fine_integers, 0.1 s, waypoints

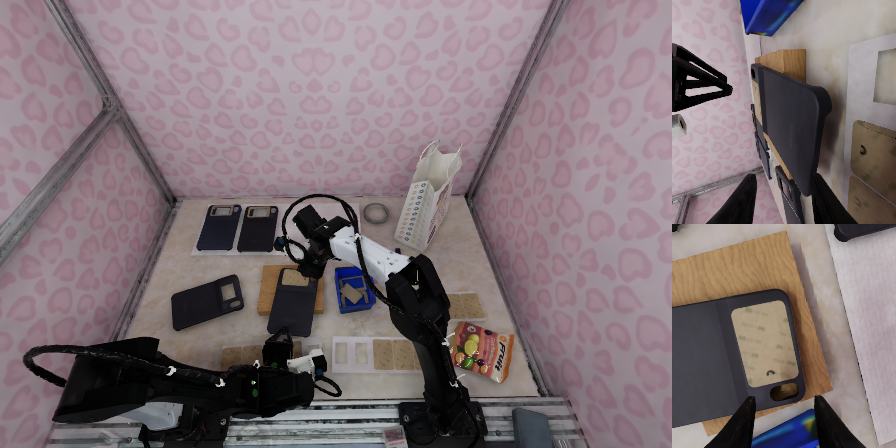R 369 24 105, 19 32 -93, 95 -28 10, 42. L 179 76 75, 91 -9 -41, -40 3 -91, 42. Camera -118 -55 890, 64 0 -77, -1 -100 0
36876,2396,10488,-23500,-17875,-5313,4245,17857,7610,7470,-14533,15942,-10419,4156

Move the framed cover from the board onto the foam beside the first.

40310,-11631,13285,-27467,-8898,-10181,4158,17856,7639,7440,-14501,15971,-10376,4178
